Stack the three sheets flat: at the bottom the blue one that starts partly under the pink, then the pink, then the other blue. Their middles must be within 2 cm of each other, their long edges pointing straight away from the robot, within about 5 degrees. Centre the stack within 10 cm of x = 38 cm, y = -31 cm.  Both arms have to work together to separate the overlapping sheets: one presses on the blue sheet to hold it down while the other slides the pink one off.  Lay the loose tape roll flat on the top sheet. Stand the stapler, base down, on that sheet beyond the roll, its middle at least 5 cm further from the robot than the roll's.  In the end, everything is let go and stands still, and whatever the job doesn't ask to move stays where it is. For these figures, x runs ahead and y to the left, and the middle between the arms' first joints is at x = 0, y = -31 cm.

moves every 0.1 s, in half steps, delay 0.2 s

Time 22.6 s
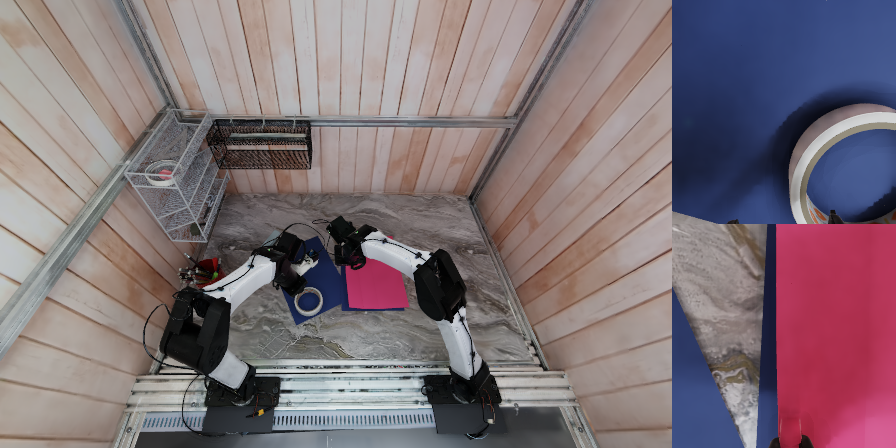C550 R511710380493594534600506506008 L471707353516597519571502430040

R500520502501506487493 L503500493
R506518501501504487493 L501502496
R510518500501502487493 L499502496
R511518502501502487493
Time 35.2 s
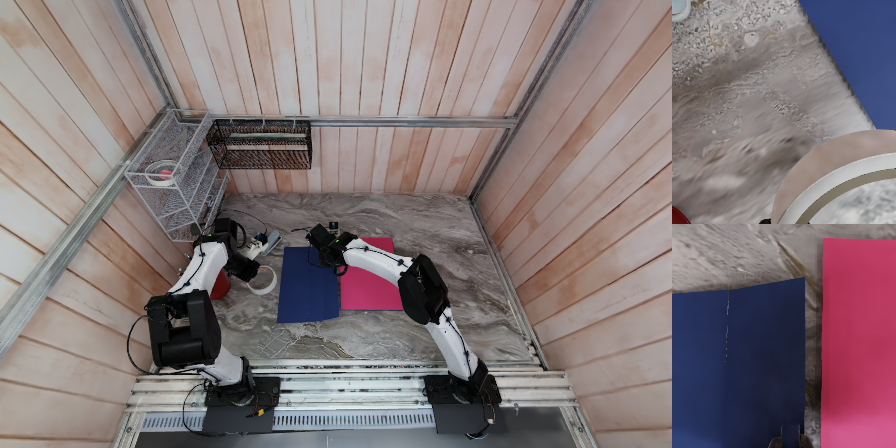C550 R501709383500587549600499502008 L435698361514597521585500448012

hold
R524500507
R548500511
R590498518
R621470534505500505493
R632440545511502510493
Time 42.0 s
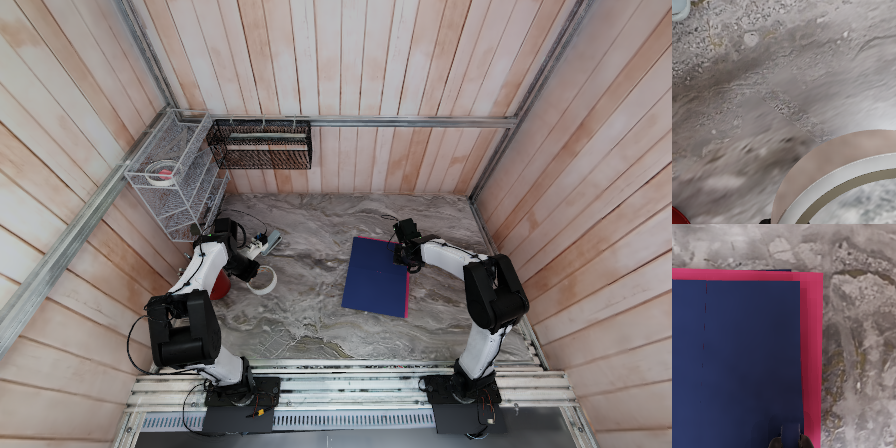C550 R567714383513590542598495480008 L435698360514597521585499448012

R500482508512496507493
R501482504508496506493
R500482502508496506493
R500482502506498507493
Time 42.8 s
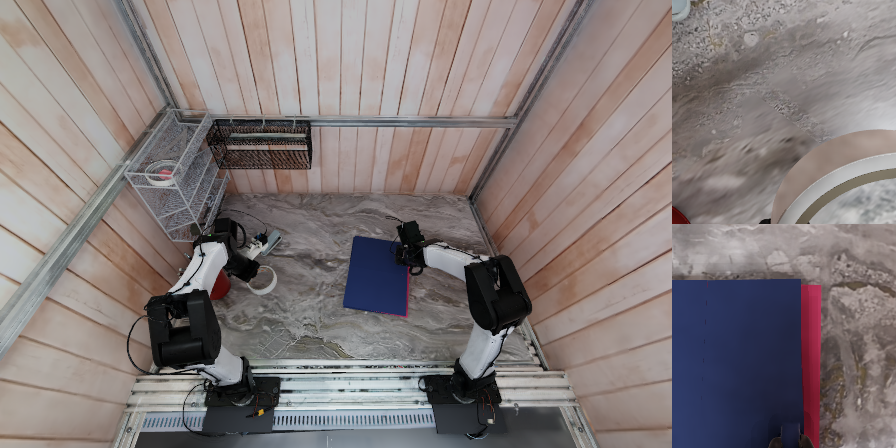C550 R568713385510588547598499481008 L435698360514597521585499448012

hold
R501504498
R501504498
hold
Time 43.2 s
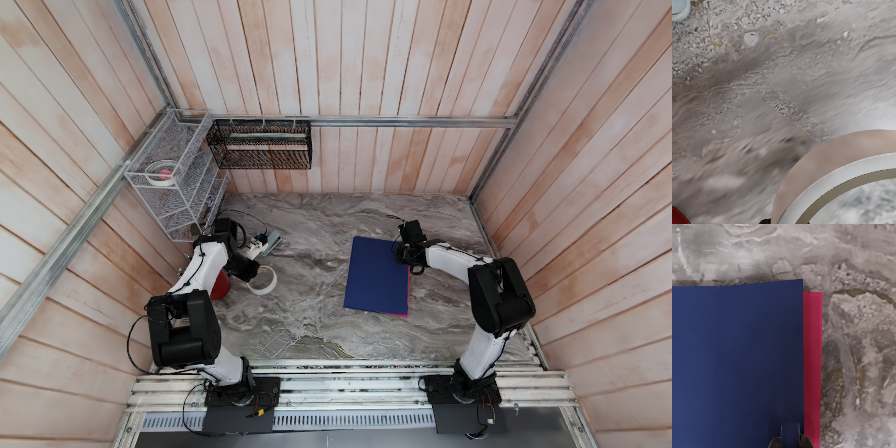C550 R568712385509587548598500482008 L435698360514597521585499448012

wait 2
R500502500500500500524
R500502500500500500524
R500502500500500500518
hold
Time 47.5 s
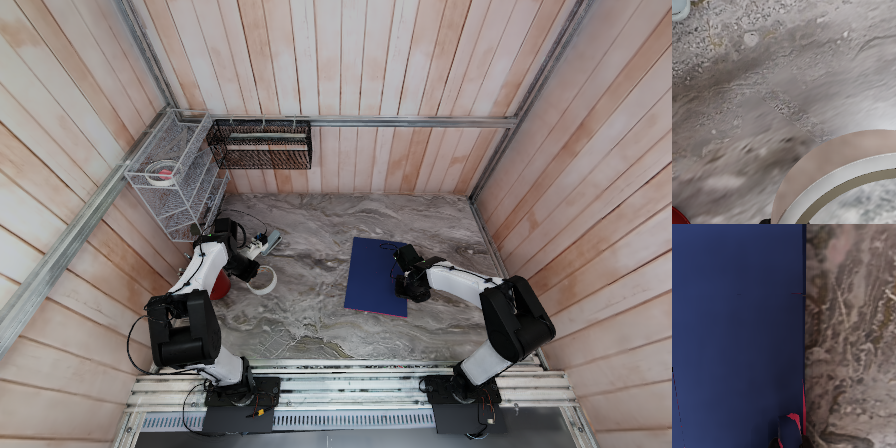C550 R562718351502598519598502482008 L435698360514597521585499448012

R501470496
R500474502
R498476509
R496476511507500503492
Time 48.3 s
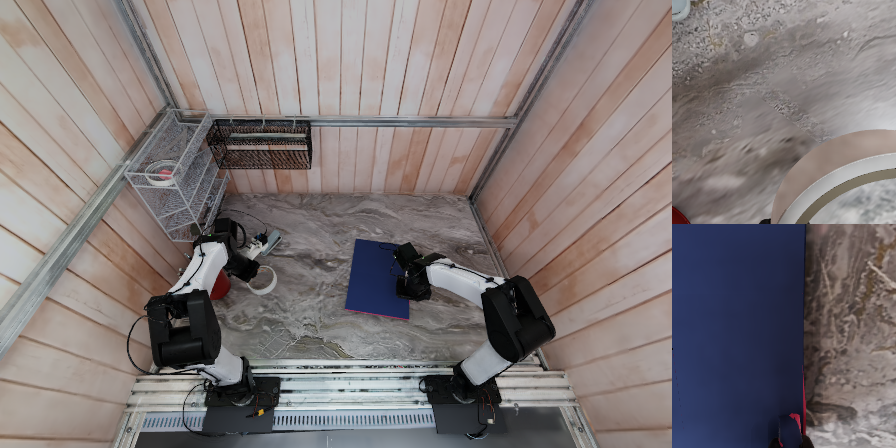C550 R563716349504599513598498482008 L435698360514597521585499448012

R499494506
R499502504
hold
hold
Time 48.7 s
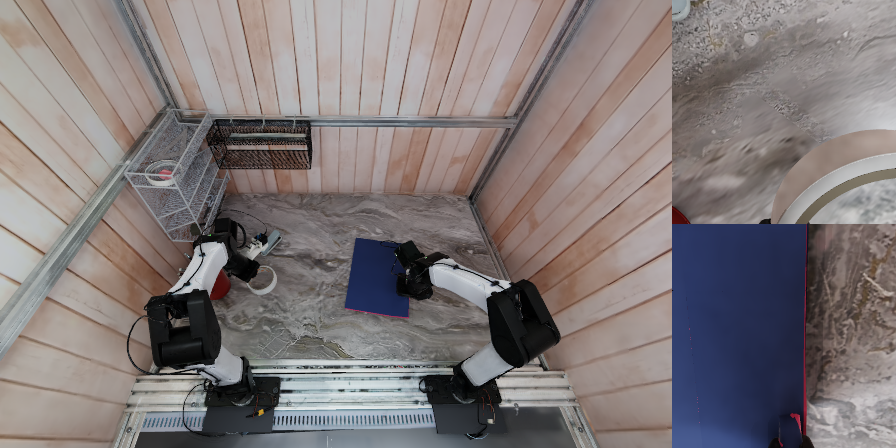C550 R562713350503599516598500482008 L435698360514597521585499448012

hold
hold
hold
hold
R502504500
R502504500
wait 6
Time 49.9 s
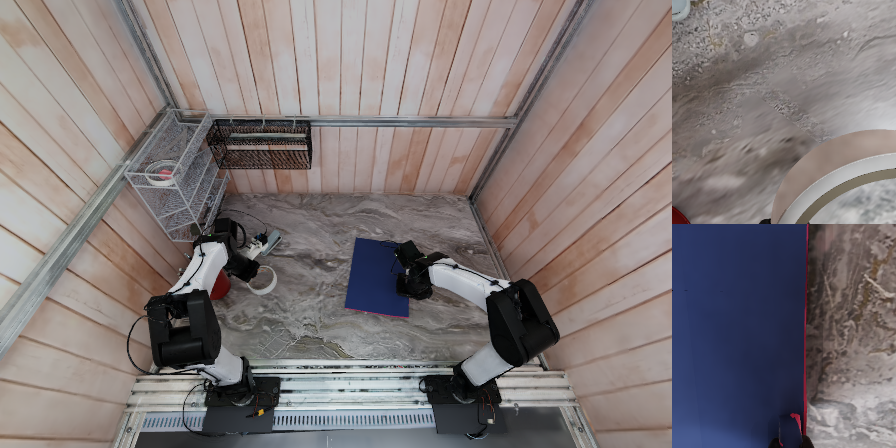C550 R562714350503599516598500482008 L435698360514597521585499448012

R494500508500494500492
R487500515500488500492
R479498523500482500492
R474494529500476500492
R473494525500474502492
R472496519500474502492
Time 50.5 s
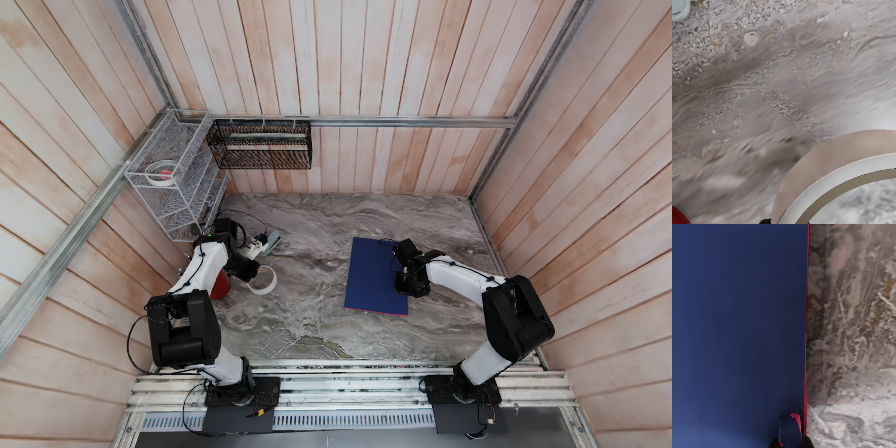C550 R561714352503599516599499485008 L435698360514597521585499448012

R478498509499478502492
R477498507497482503492
R482498502497488503492
R485498497497490503492
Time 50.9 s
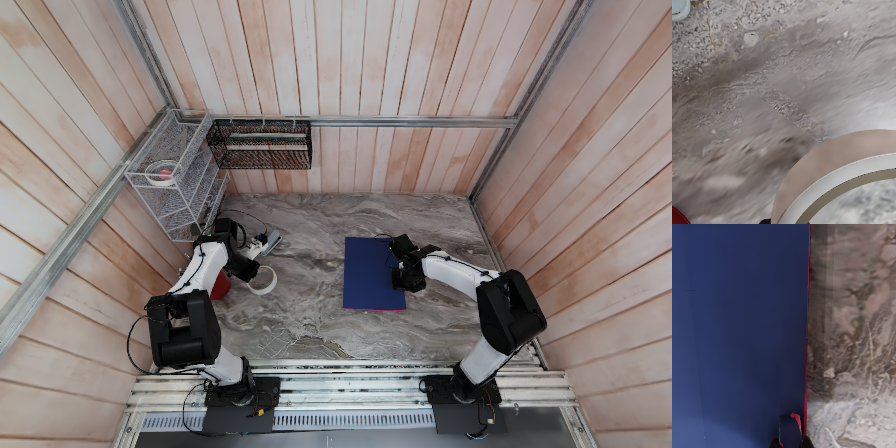C550 R559713356502598517600499495008 L435698360514597521585499448012

R488500493497492503492
R489500490497494503492
R489500490497494503492
R489500490497496503492
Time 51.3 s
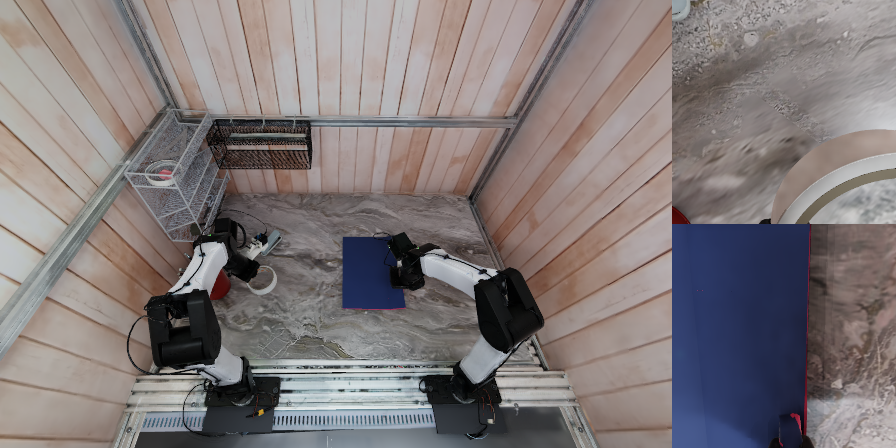C550 R558713357502598518600498497008 L435698360514597521585499448012

R492500492497496503492
R495500495
R497500497
hold
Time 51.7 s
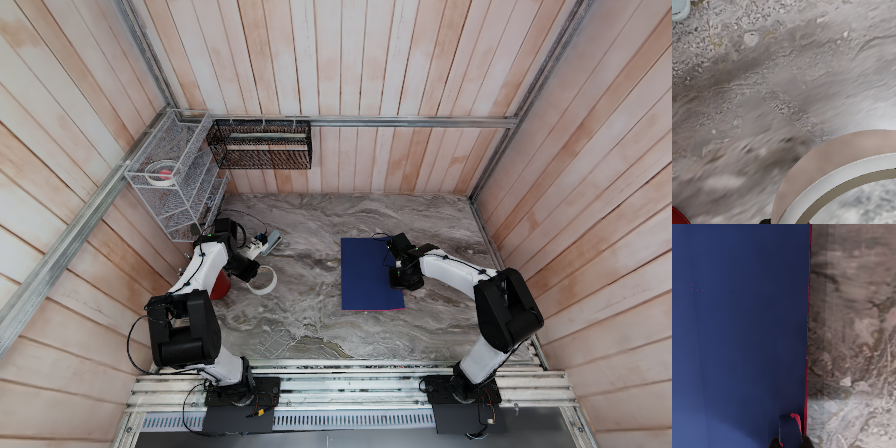C550 R557713357501598517600499499008 L435698360514597521585499448012

hold
hold
hold
hold
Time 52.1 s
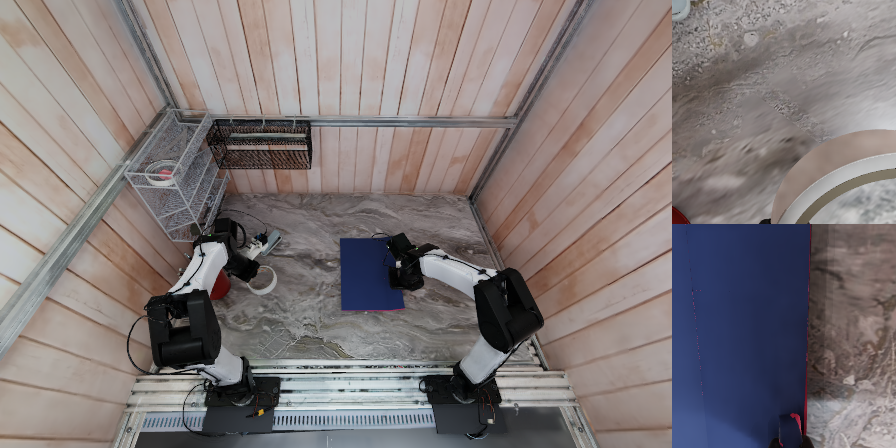C550 R557713357500599517600500500008 L435698360514597521585499448012

hold
R500500500500500500523 L523502503500504500490
R500500500500500500523 L548504505500508500490
R506478501500500500518 L594508509500516500490
R511458502 L630510513500522500490
R556450501 L649514515500524500490
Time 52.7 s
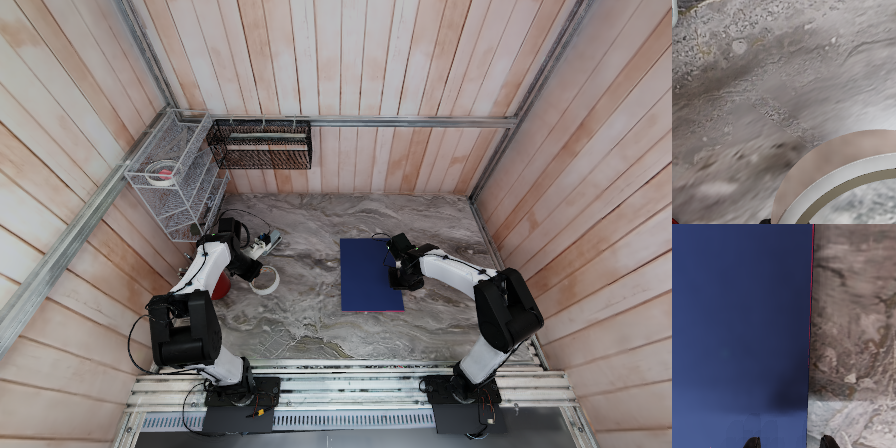C550 R557713356500599516600500500029 L439698361514597521583499445012

R601450501 L652514520502522501490
R645454497 L650508529504520501490
R657466488 L655500538508518500490
R635482481498492499500 L655498540508518498490
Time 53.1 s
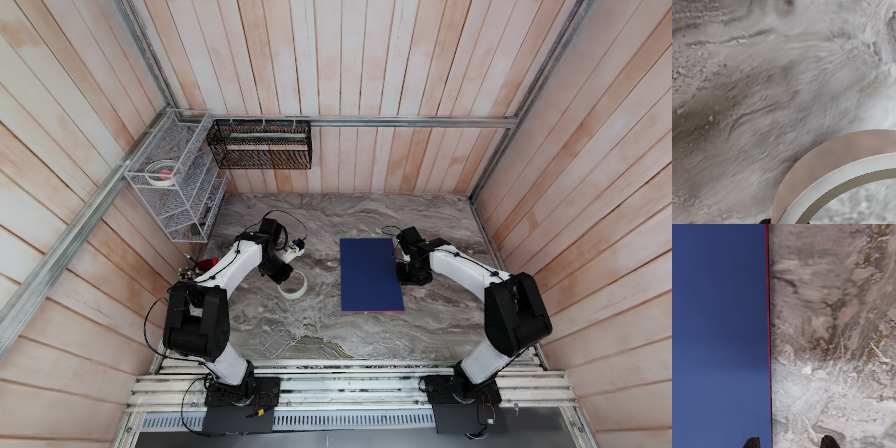C550 R565707358500599517600500498029 L464702360517597514571498430012

R610488480496488499500 L657500538508518498490
R576492482496486501500 L658502533506520499490
R552492486499488502500 L659504531506520499490
R533490490500490502500 L658506527504522499490
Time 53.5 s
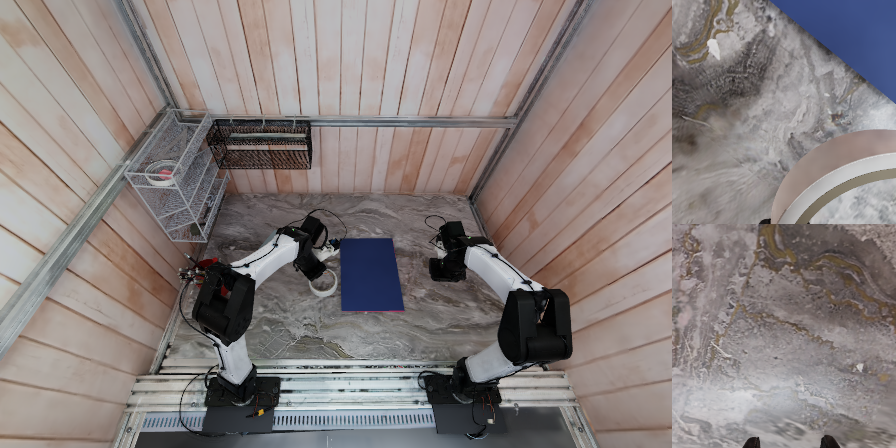C550 R589703358502599517600499495029 L490704363520597513560499420012

R523488495502492501500 L655508521502524501490
R516488498504496501500 L631524517500520502490
R510488500 L609538510500516502490
R504486501507500503500 L558550503499508504490
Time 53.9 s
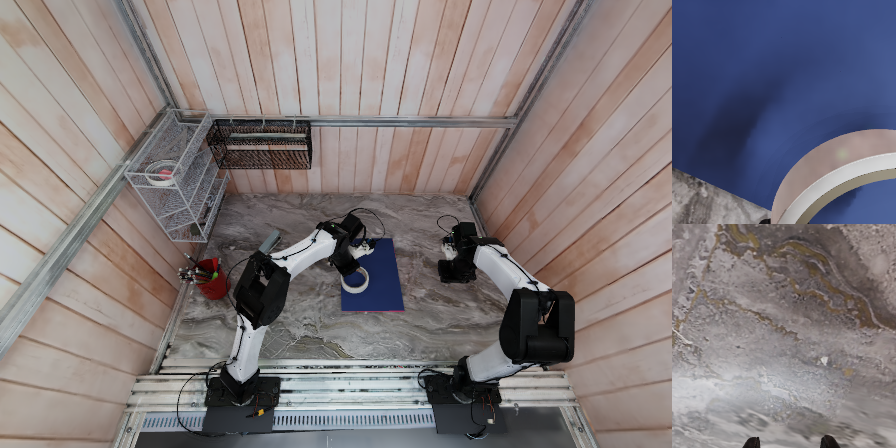C550 R594703356501599514600499499029 L517706368523597512547500411012

R502486501507500503500 L523552503
R502488501 L505538505
R504488501 L504528509
R504490501 L504520509
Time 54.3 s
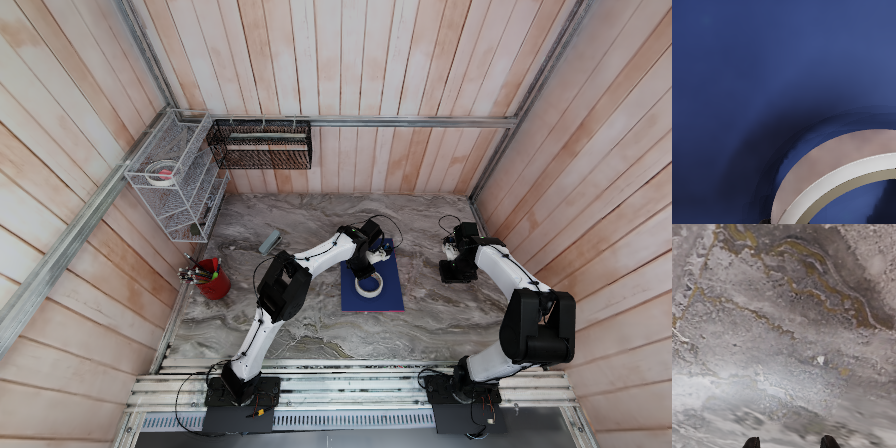C550 R595703356500599515600500501029 L527713367522597509541499409012

R502496500 L502516510
L502514508
R499504496 L499514506
R499504496 L499514506
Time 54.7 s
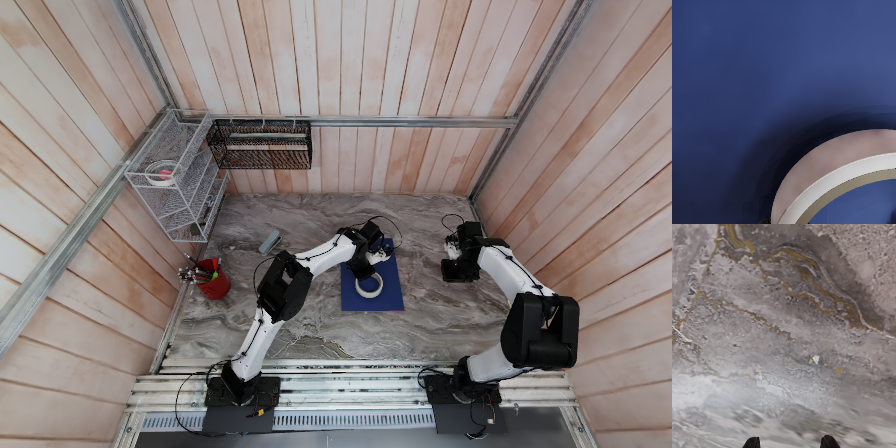C550 R595701357500599517600500500029 L528714368523597510541500409012

R500504498 L499514504
R500504498 L499512504
R500504498 L499508502
R500504498 L499504502
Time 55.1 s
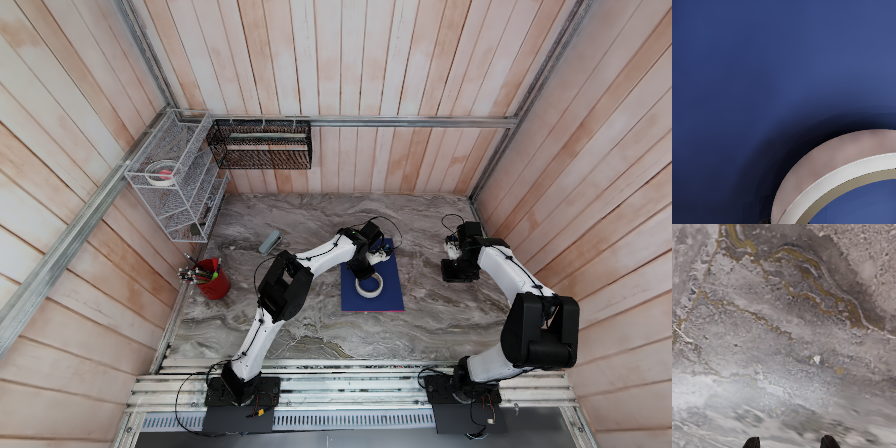C550 R595701357500599517600500500029 L528715368523597510541500409012

hold
hold
hold
L500500500500500500526
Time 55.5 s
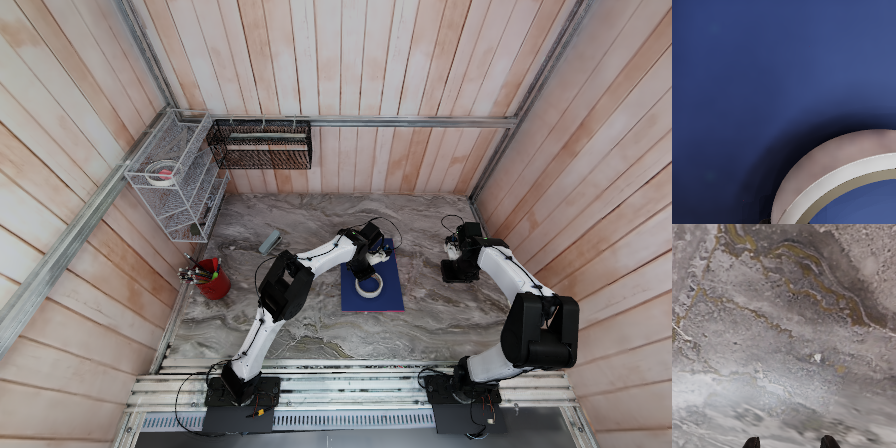C550 R595702356500599517600500500029 L528716368522597511542500409012

L500500500500500500526
L500500500500500500521
hold
hold
hold
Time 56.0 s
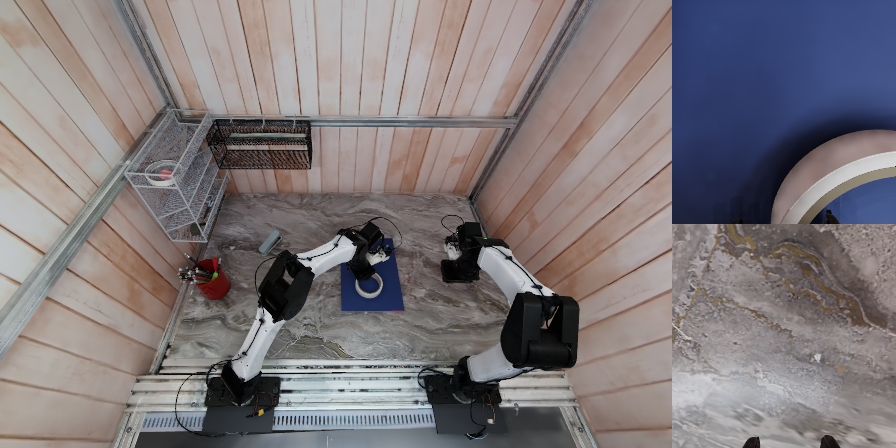C550 R595702356500599517600500500029 L528716368522597511542501409037

L500474498
L500446498
L472412511501496498500
L448382524505490495500
L398398538508482490506
L361410557513476487506
L340434564514474482507
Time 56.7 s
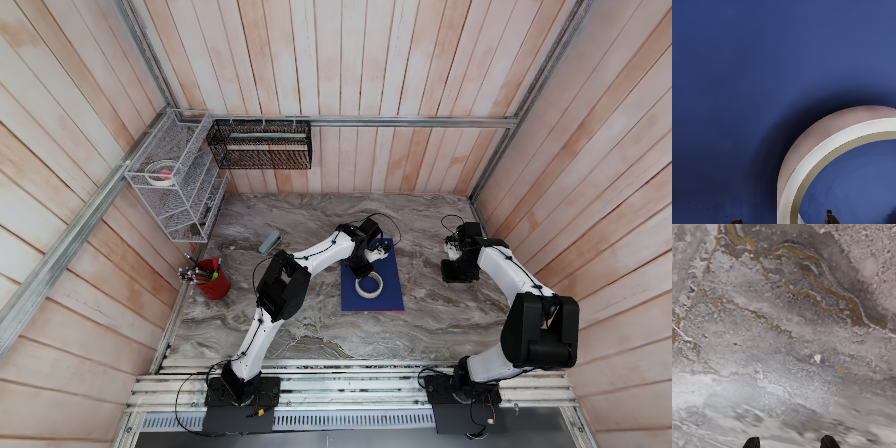C550 R595702356500599517600500500029 L522709370521597510546500411039

L346454569516476482500
L360464569520480479506
L368464568522482479500
L371458571524484480506
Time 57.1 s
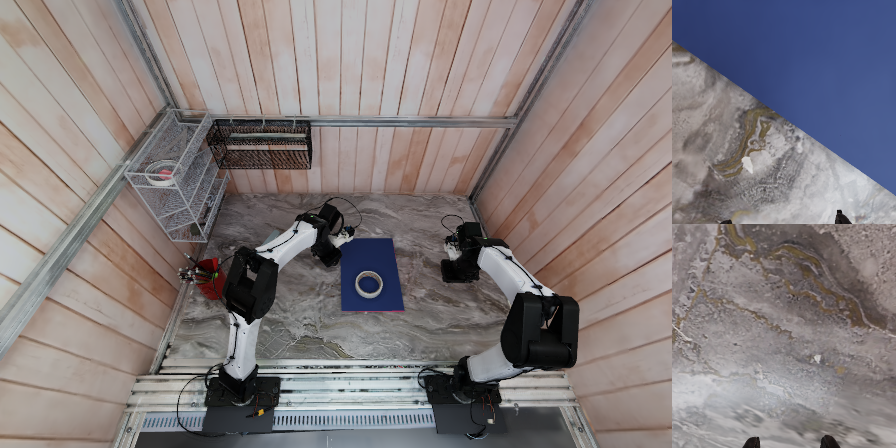C550 R595702356500599517600500500029 L492706380521596517563500423048

L367452574526484480500
L365452574526484480506
L362454571527482482500
L376456566525484482505
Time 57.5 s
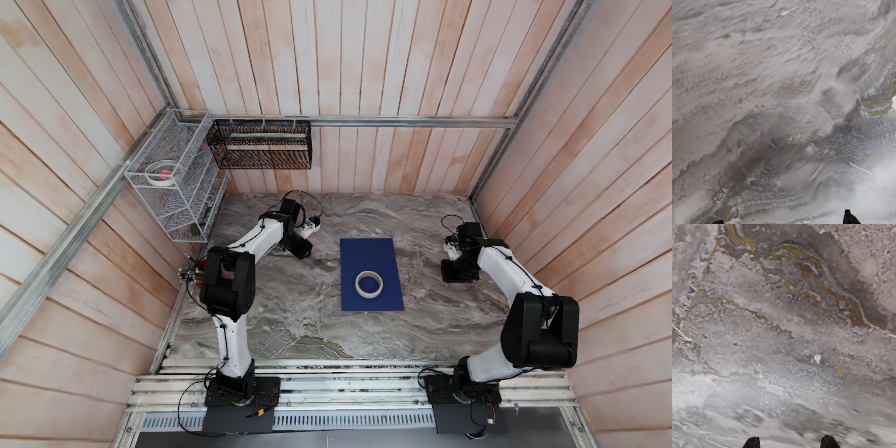C550 R595702356500599517600500500029 L467706391524593527575500434055

L389460561525486484500
L423466549520494487500
L449472545518500490500
L478482536515506492500
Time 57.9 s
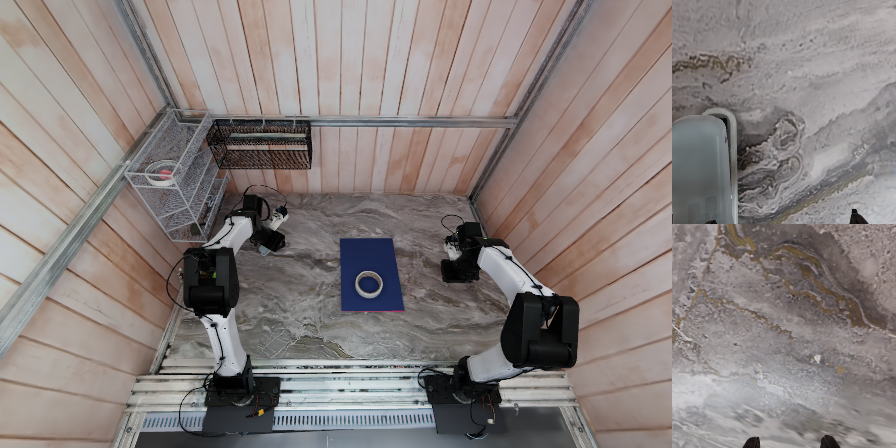C550 R595702356500599517600500500029 L445704398524590537584499446059

L492490527513508493500
L505486521511508495500
L504482518511508495500
L504482516509506496500
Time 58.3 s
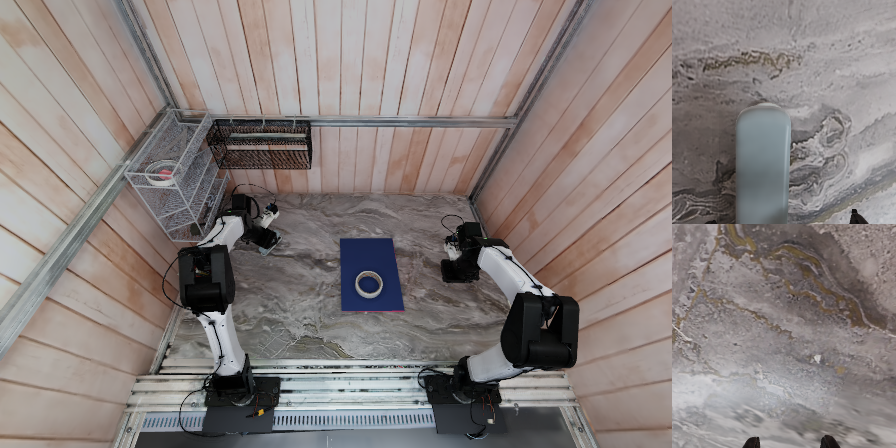C550 R595702356500599517600500500029 L442704401525589539585499447059

L503484514507506496500
L503484514507506496500
L503484514507506496500
L501482512507506496500
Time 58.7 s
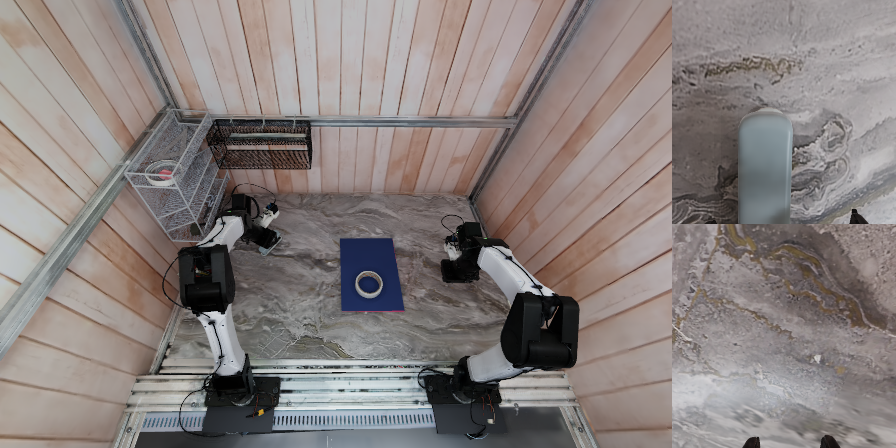C550 R595702356500599517600500500029 L442704401526588540584499447059

L501484512506504499500
L502490508
L501496504
hold
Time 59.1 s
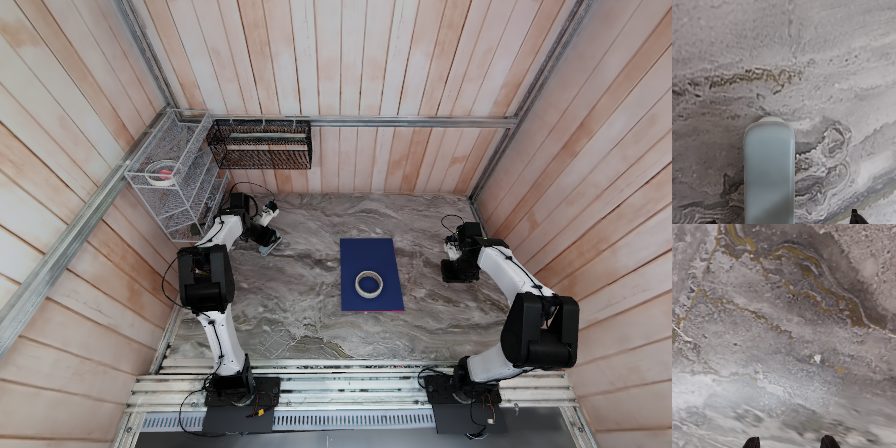C550 R595702356500599517600500500029 L442702403528587541583499445059

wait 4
L496518501500502500500
L493534506500504500500
L491554506
L491568504
L492564500
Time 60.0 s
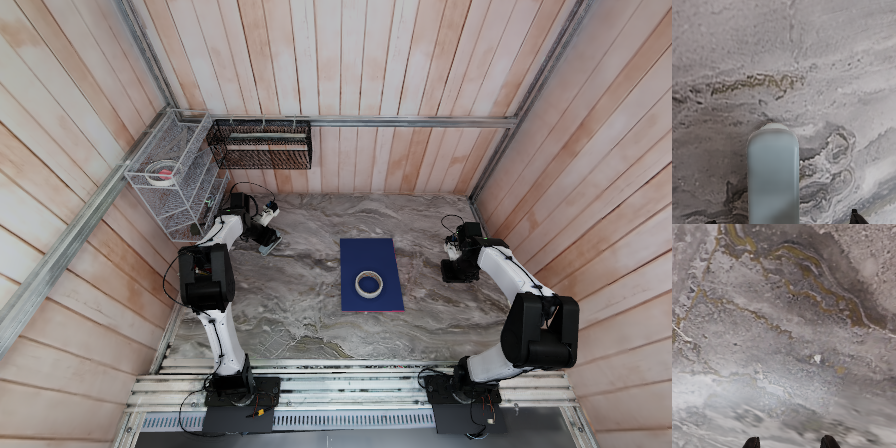C550 R595702356500599517600500500029 L442704404529586542582500443059

L495554497
L497538497
L497528497
L499522494
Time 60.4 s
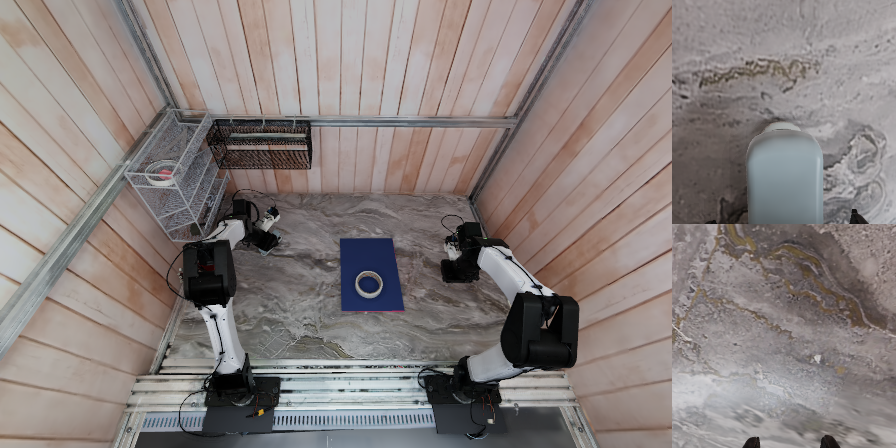C550 R595702356500599517600500500029 L441713405529587541582500443059

L498520492
L498518490
L497516488
L499516486
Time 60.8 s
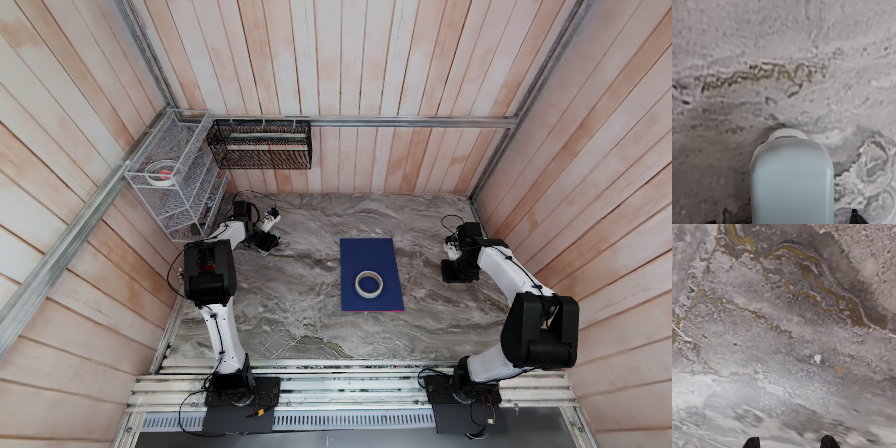C550 R595702356500599517600500500029 L441714406529586543582501443059

L497514488
L499508494498502499460
L500502500500502500460
L500500500500502500460
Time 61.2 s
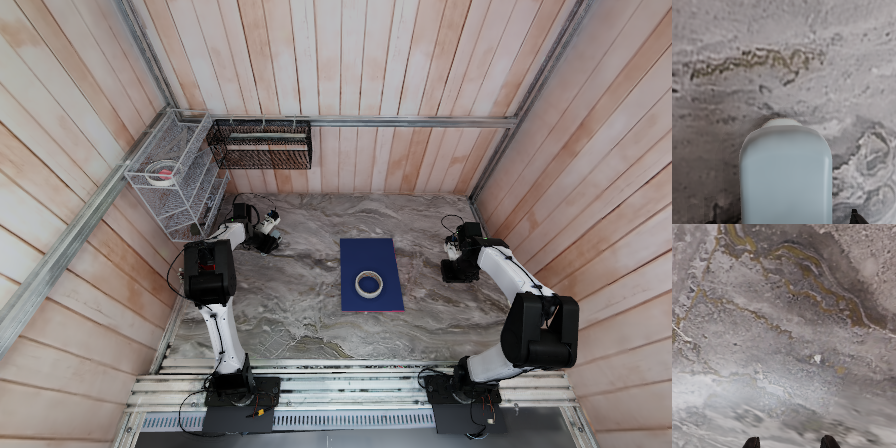C550 R595702356500599517600500500029 L440716404529586541582500443050

L500500500500500500474
L500500500500500500474
L500500500500500500474
L497478497
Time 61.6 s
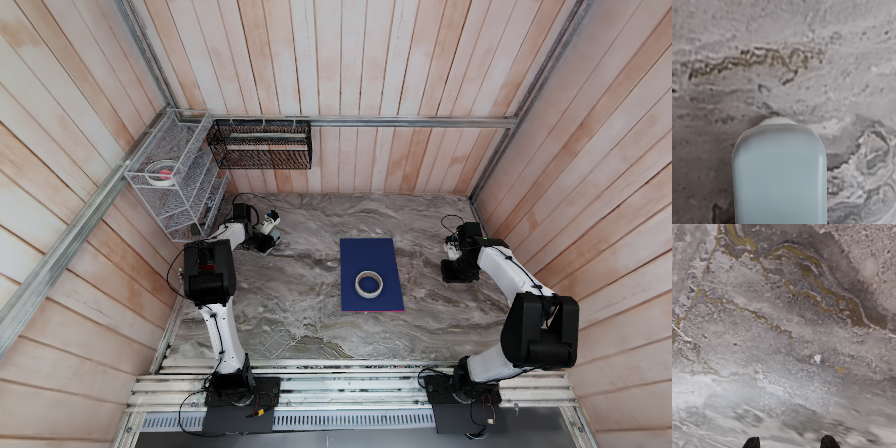C550 R595702356500599517600500500029 L440716404530586541582499442028

L497456495
L494434491
L494414491
L495416497
L497420503509500502490
L499432506511500502490
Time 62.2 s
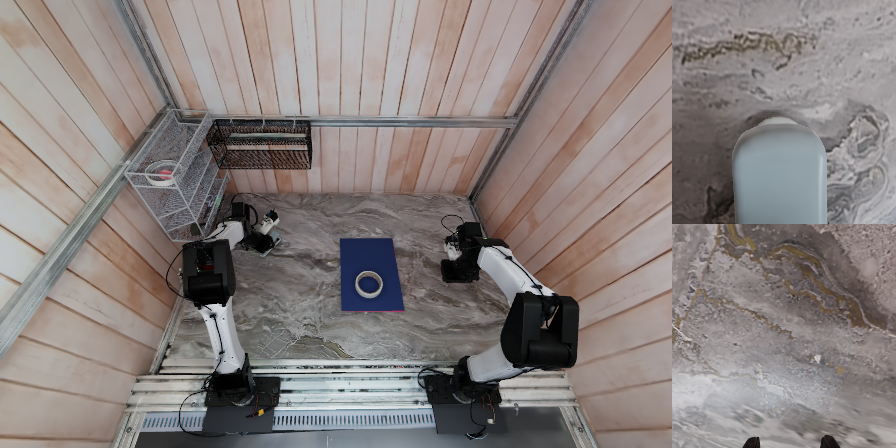C550 R595702356500599517600500500029 L440714402530588537582496442028

L499444506511500502490
L498446509511500502490
L498446511511500502490
L499450513511500502490
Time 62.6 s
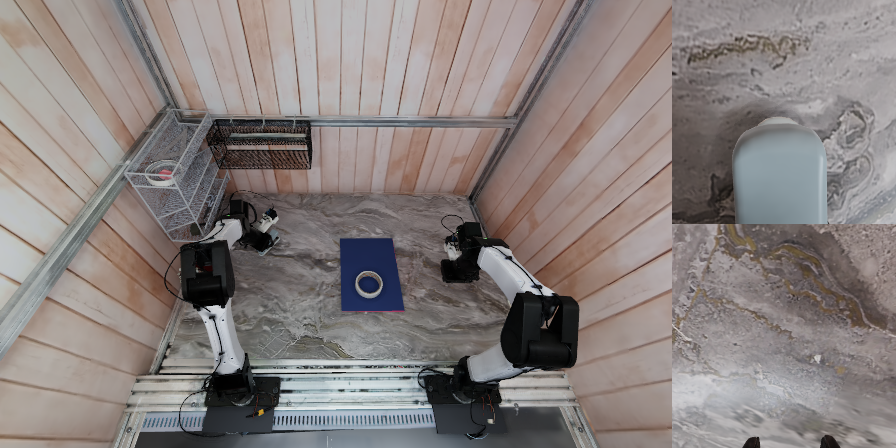C550 R595702356500599517600500500029 L440712401530588536582496442028

L498462511509500502490
L499484504
hold
L500510498
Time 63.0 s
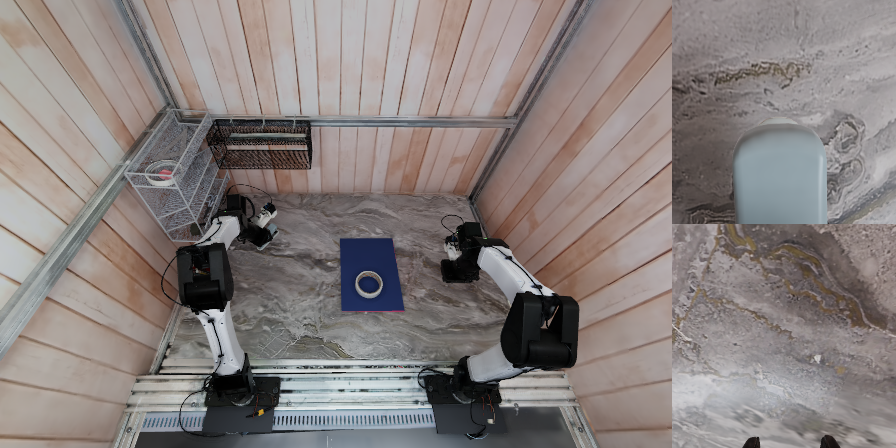C550 R595702356500599517600500500029 L439704403530586541581500442028

L500510498
L500510500
L500508500
L500508500
L500508500
L500508500
L500508500
L500508500
L500508500
L498508500
L500508500
L500508500
L500506500
L500504500
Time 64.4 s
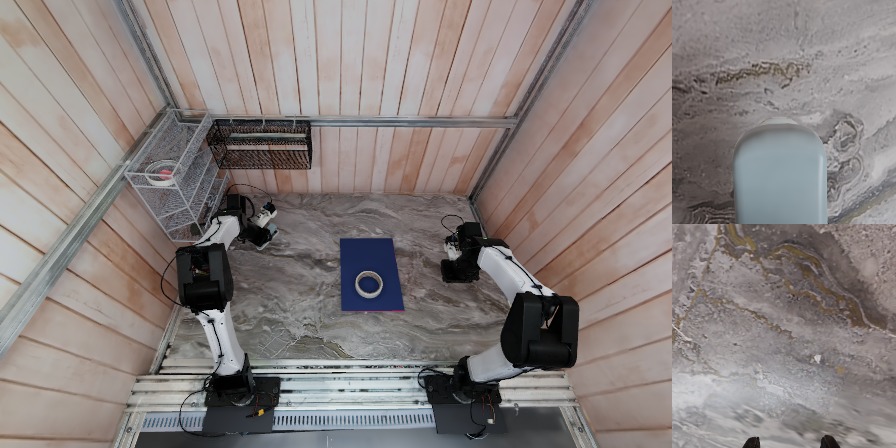C550 R595702356500599517600500500029 L439704403529586541581500442028

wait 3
L524500498500502500490
L550500495500504500490
L596500488500508498490
L639498478500512498490
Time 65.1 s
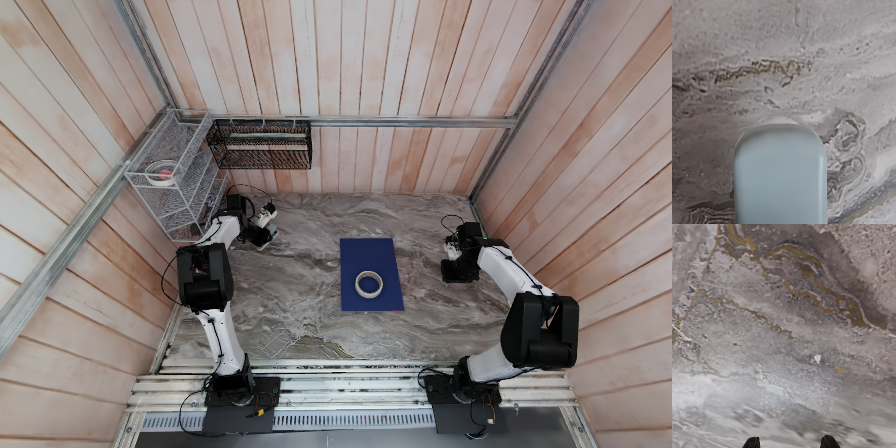C550 R595702356500599517600500500029 L440705403529587541581500442028

L662492475500514498490
L665480476503512497490
L656470482505510497490
L650468484505506497490
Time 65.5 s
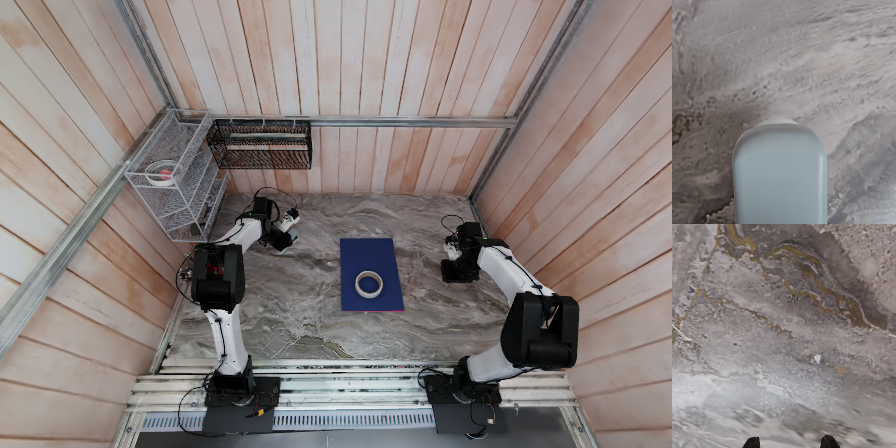C550 R595702356500599517600500500029 L462708399533588535574499433028

L650468484505506497490
L654468491505506497490
L657476494505506497490
L656490490501506498490
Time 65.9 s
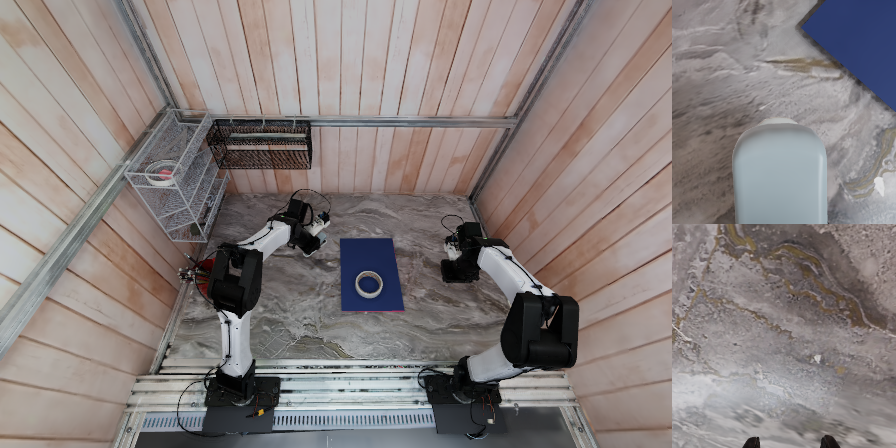C550 R595702356500599517600500500029 L488706395537587532567500426028

L652500483498506499490
L651500479496506501490
L631512482496504501490
L611526482496502501490
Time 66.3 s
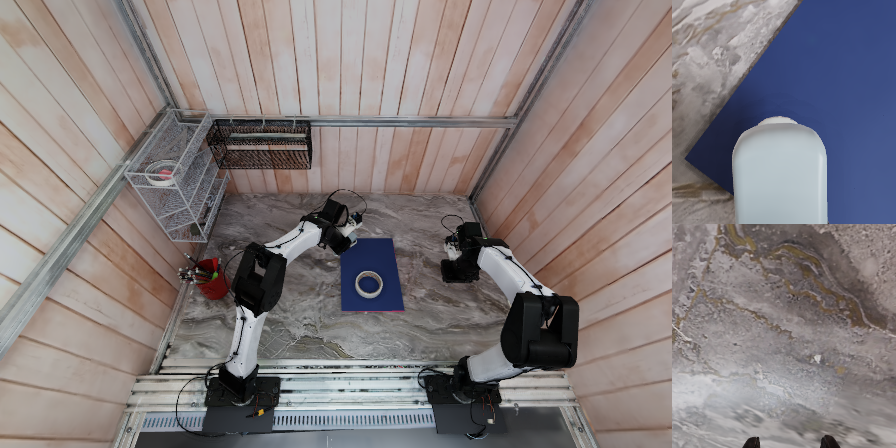C550 R595702356500599517600500500029 L516705393541586531559501420028

L558542486494498501490
L519550495495494503490
L499538502496492501490
L494528510500492500490
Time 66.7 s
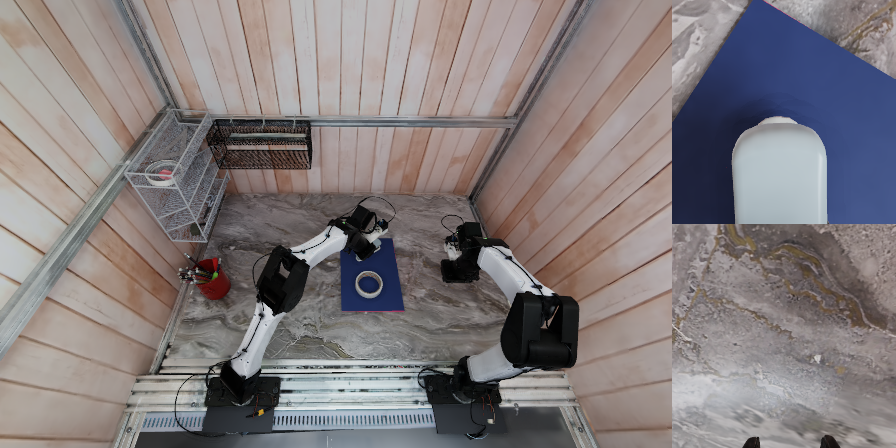C550 R595702356500599517600500500029 L534710389542586528554500416028

L494518508501494498490
L493516506500494500490
L493510506500494500490
L495506505500494500490
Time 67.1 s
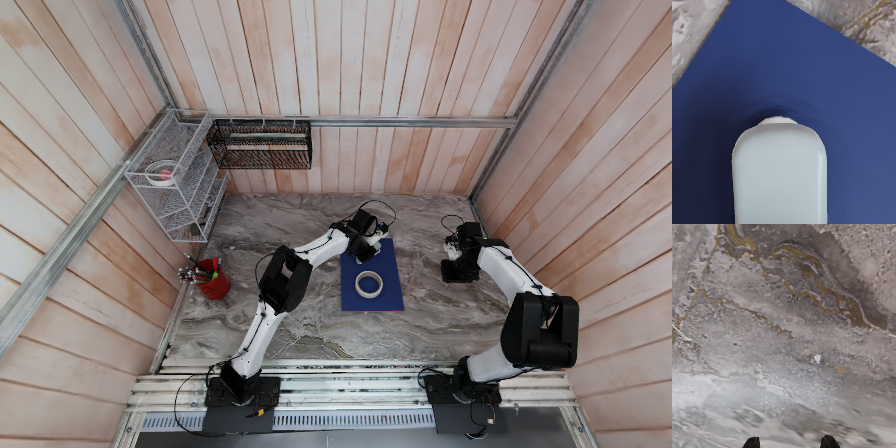C550 R595702356500599517600500500029 L534713389542586528554500416028

L495506505500494500490
L495506505500494500490
L495506503
L494506501
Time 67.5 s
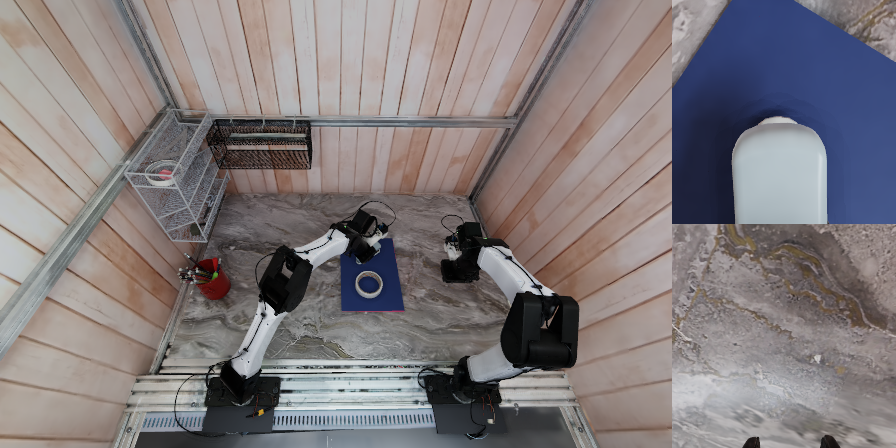C550 R595702356500599517600500500029 L534714389542586528555501417028

L496504501
hold
hold
hold
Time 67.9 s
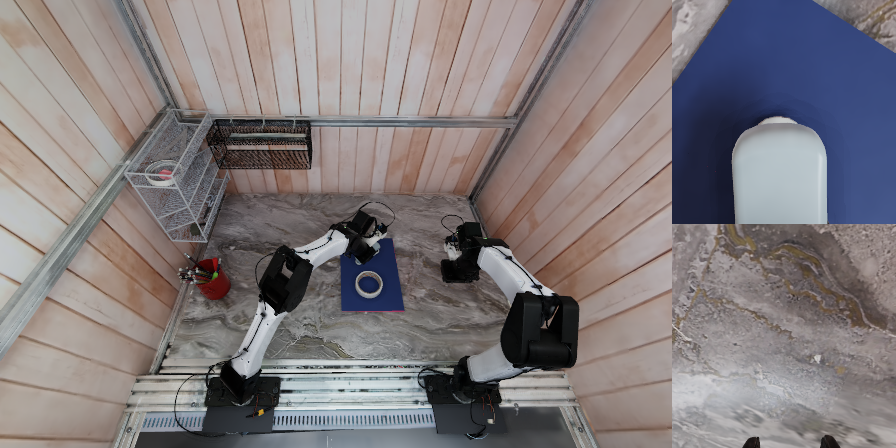C550 R595702356500599517600500500029 L534714390541587529557501418028

hold
L500498500500500500528
L500498500500500500528
L500498500500500500525
hold
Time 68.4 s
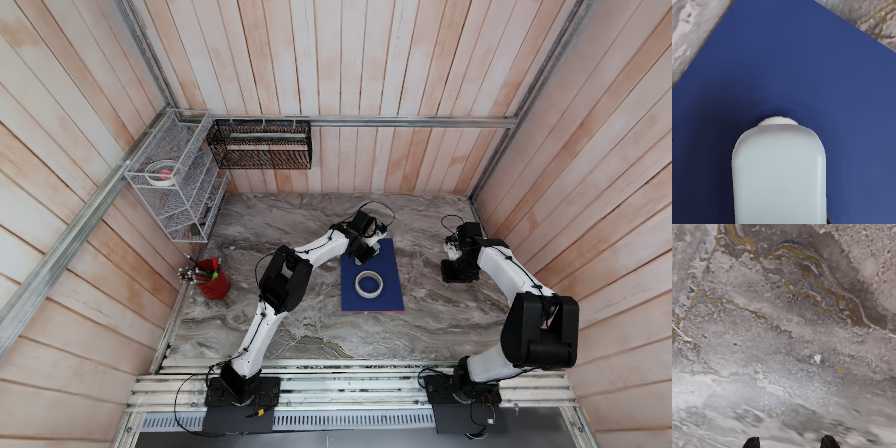C550 R595702356500599517600500500029 L534714390541586529557501418042

hold
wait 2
L500474500
L498448500
L488398493
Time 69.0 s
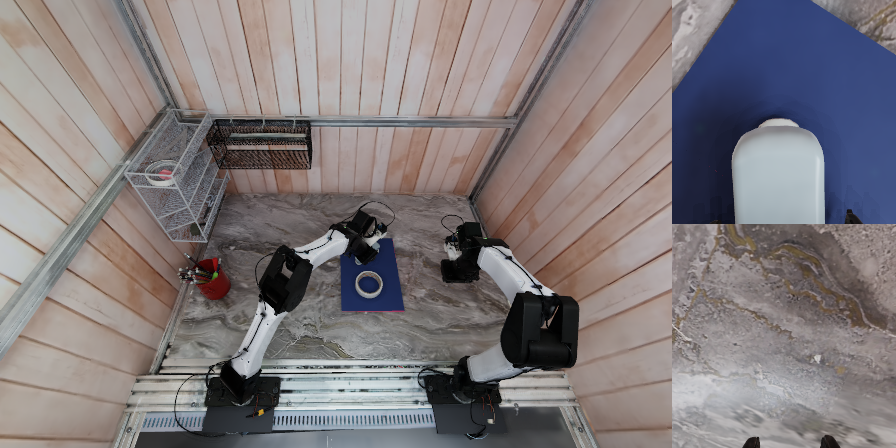C550 R595702356500599517600500500029 L534714390541586529557501418055

L476360483
L431372448
L393384418
L367414395
